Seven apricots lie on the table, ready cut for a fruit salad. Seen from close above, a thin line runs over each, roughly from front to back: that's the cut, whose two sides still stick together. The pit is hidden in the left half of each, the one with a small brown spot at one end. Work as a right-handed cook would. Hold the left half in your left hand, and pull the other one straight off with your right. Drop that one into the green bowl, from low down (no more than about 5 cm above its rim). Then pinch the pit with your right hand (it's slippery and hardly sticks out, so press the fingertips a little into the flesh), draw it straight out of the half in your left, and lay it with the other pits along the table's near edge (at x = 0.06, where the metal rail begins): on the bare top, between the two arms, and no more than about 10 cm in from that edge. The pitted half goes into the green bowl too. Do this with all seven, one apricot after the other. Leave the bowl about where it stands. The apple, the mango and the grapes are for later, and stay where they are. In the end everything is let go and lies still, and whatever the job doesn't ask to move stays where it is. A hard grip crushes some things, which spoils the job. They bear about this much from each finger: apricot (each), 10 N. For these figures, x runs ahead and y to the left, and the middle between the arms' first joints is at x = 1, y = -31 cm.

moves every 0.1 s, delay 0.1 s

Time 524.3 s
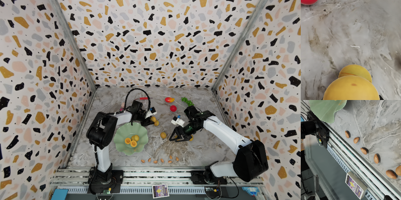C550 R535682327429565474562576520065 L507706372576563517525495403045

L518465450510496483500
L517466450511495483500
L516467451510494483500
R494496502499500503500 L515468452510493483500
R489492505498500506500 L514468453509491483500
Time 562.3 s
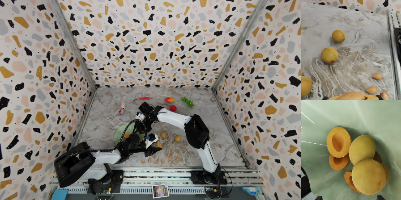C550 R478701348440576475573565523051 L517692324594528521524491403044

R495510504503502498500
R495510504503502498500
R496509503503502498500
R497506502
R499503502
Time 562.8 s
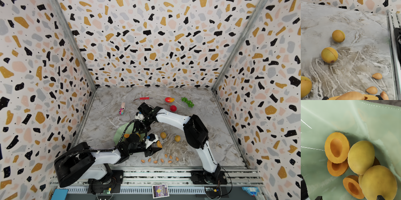C550 R477703349441578477574563524051 L517692324594528521524491403044

R500502501
hold
R501501499
R501502499
R501502499
R501502499
R501501499
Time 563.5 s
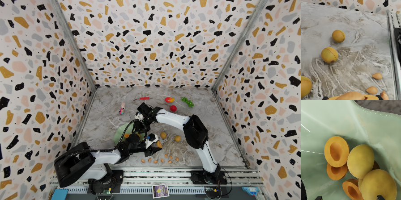C550 R476703350441578479574563524051 L517692324594528521524491403044

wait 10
R506491500499499501500
R511482502
R521466502499499504500
R530450505499499507500
R548442504500499510500
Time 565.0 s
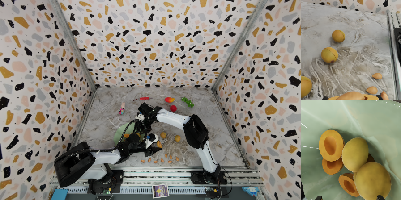C550 R480702349443578476575562522051 L517692324594528521524491403044

R561443500501499512500
R571458490500498511500
R572471484499496511500
R566477471499495513490
R560477460499495515490
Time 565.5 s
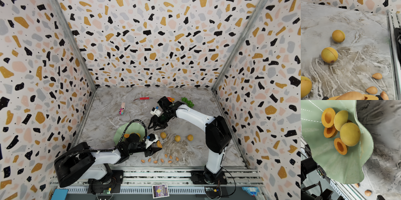C550 R506689349434572476570570518049 L517692324594528521524491403044

R545476450500495516482
R531474447501495517487
R514483456502495514493
R504493466502496511500
R494500481503498508500
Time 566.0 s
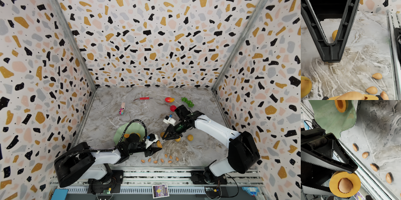C550 R523685330427562472560578517030 L517692324594528521524491403044

R490504488502499506500
R486502494503499506500
R486501497503500505500
R489497499503500505500
R493495500503500504500
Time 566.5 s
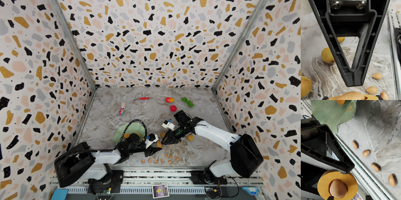C550 R521690326425560471557580518030 L517692324594528521524491403044

R496493501502500504500
R497494500502500503500
R498494499501500503500
R498494499
R499494499
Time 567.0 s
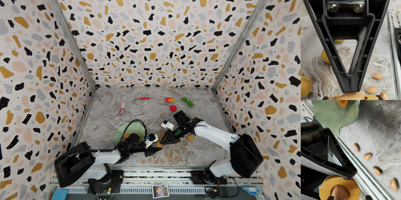C550 R520690326424559472556581519030 L517692324594528521524491403044

R499494499
R499495499
R499498499
hold
hold
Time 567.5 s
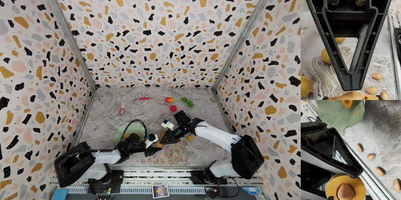C550 R519688326423558472554582519030 L517692324594528521524491403044

R498502499
R495505498
R492507497
R490508498
R490508500 L502491501502500498500
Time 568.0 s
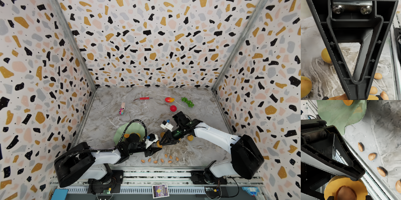C550 R518689324423557471554582519030 L517692324594528521524491403044

R491509502 L504483503505500495500
R492508502 L507473505507500492500
R492507502 L509463507510500489500
R493505502502500499485 L509462507510500488500
R493505502502500499485 L510462506510501488500
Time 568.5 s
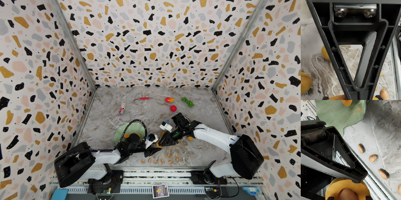C550 R517691324423557472554582518026 L516694324593530521525490404044

R494505501502499499491 L510461506510501488500
R494505501 L510462506510501488500
R495505501 L510462505510501488500
R495505500 L510462505510501488500
R495505500 L510461505510501488500
R495505500 L510461506510501488500
R496504501 L506478502506501493500
R498502502 L502495499501501499500
R503498503 L502494499
R509493505 L503494499
R515487508 L503494500
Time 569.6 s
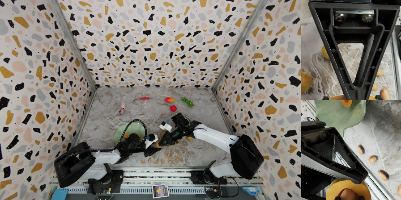C550 R516691324423558472554582519016 L516694324593530521525490404044

R520482509 L502494501
R524484507 L502495500
R525487501 L502495500
R523493496 L502495501
R520496495 L502496501
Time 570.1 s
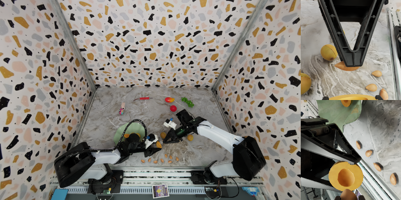C550 R524687326423558473555582519016 L517693324593530520524490404044

R513497496 L502496501
R508499497 L501496501
R504499498 L500497501
R503500499
R503499500
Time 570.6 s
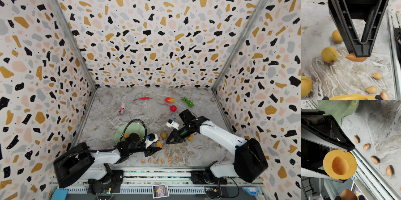C550 R527686325423558472554582520016 L517692324594529521524490403044

R503499500
R503499501
R502499501
hold
hold
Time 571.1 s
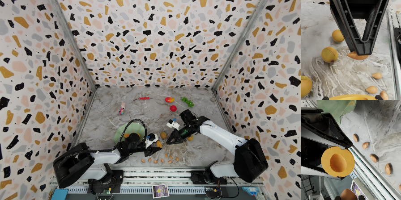C550 R528686325424558471555581520016 L517692324594529521524490403044

R499499501
R499499502
R499499502
R499499502
R499499502
R499499502
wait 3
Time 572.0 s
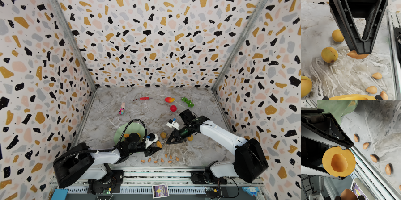C550 R528686325424558472554581520016 L517692324594529521524491403044

hold
R510507496504503494500 L492501502499498503500
R520513492509505489500 L484501504498496506500
R535526486515509479500 L470501507496493511500
R546540483519512471500 L459504511493491516500
R552551484520514466500 L448512511489489522500
R554555485521516463500 L442522508486488527500
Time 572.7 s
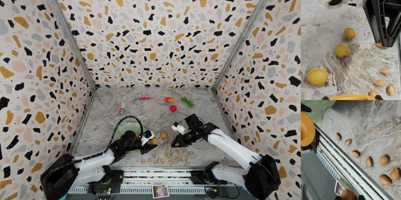C550 R536690320431572487567569528016 L508687328589534529533493406044

R554556490521516464500 L438530503482488530500
R554554493521517465500 L436533500480488532500
R546549500515515473500 L435533499480488532500
R536544504510513481500 L434530497481488531500
R525537509507511488500 L438530496482489528500
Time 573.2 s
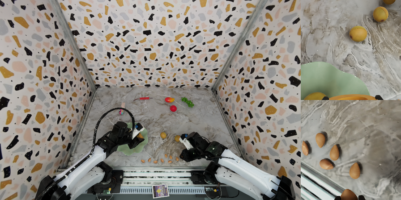C550 R552707312459590511587536533016 L486690336567563539554495416044

R515533508505507492500 L443529495483490526500
R508521509505505496500 L456529493485493521500
R505512509505504497500 L466527492488495517500
R505507508505503497514 L477524493491497512500
R506507506504503497514 L484521495494498509500
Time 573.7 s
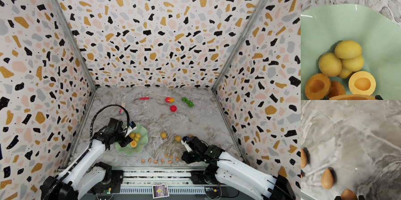C550 R555715313464592516591530529019 L469697337542584535565499424044

R507508504503503496509 L490516495496499505514
R507508503502502496500 L493513494496499503514
R506506502502502497500 L495512494496499502508
R504504502501502498500 L495511493496499502500
R502502501 L496511493496499501500
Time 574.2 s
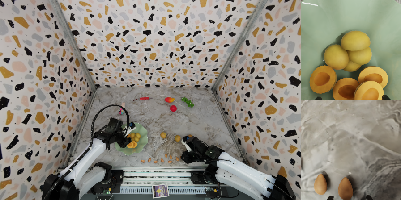C550 R556716314467593518592527528030 L466699338537586535566502425057

L496511493496499501500
L497509494496499501500
L499505496
L499503497
L499503498
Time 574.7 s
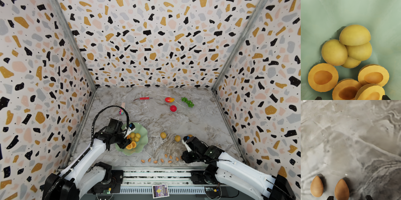C550 R557716314468593520593526527030 L466701336536587533566501425057

L499502498
L500502498
L500500499
hold
hold
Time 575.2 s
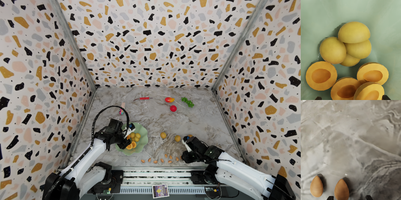C550 R557717314468593519593526527030 L465702336536588532566500425057

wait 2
R499488500499500502500 L506491501501501500500
R498477501498500504500 L512483502502502500500
R495453506495500509500 L525476505504503500500
R492436510492500514500 L535472508505504499500
R487430514486499522518 L551478510506504499508
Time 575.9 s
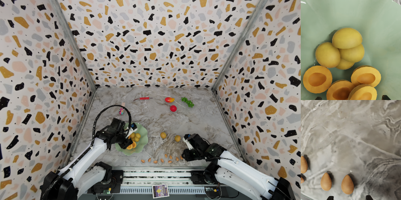C550 R556708317464592519592531523030 L470699335536588531564501423057

R483436513480497527518 L561485512507503499508
R480447511477495531527 L571490515509503498511
R475451510478493534518 L575490520511501497507
R476460505483493531509 L576491524512500495510
R479466502488495527500 L576492525512500494507
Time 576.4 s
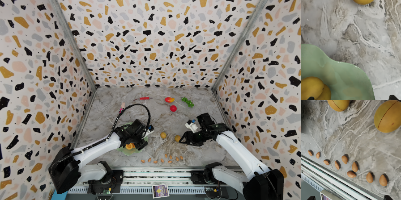C550 R552688328439579501579561506065 L494699335537589528553505415073

R485475496494496519500 L563498525511499493500
R490482495497497513500 L552502524510499493500
R494485496499497509500 L537503521509498494500
R496488498500498506500 L530501518507499494500
R497489499500499505500 L523494514507499494500
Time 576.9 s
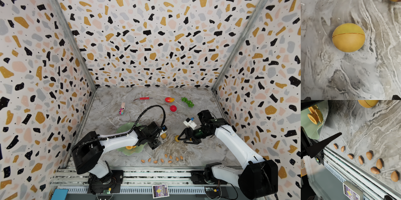C550 R548684328427568494568573503065 L512705340537587533551511415077

R498490499500499504500 L518489512506500494500
R498492499500499504500 L515487509505500495500
R499495499 L513488507504500496500
R499498499 L512489506504500496500
L511491506504500496500
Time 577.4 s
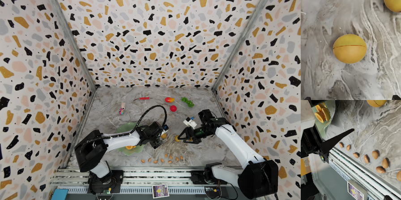C550 R547681328424565493565576503065 L515705342539585536552512415077

L509493505503500497500
L506495503
L503497502
hold
hold
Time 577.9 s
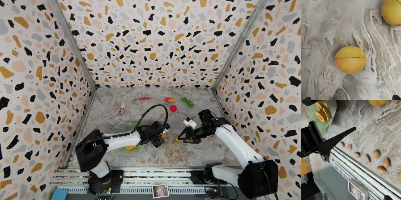C550 R547681328424565493565576503065 L517703343542582538553513416077

hold
L502508503
L505515507
L510524511
L512527513
L514525514
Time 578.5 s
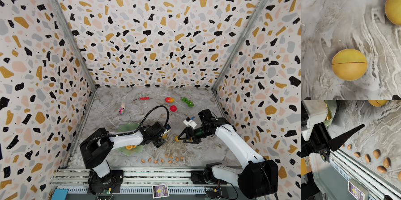C550 R547681328424565493565576503065 L519709344540583538552512416077

L516520516
L514513515502501497500
L511508513502501497500
L506503509
L503500506
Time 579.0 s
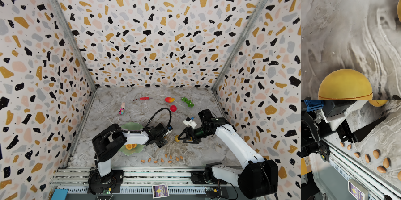C550 R547681328424565493565576503065 L524717348541583538553513416077

L501499505
L499500504
L498500503
L498501503
L498501502
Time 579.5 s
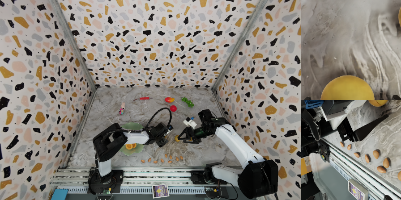C550 R547681328424565493565576503065 L525717349542582539553513416077

hold
hold
hold
L500501499499500500465
L500501500499500500465
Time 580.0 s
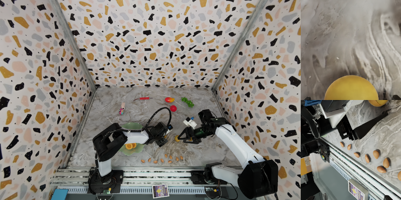C550 R547681328424565493565576503065 L524717349542582539552513416069

L500500500500500500481
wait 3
L499488497501501497500
L498476495503502495500
L495459484507506486500
L492443473511509479500
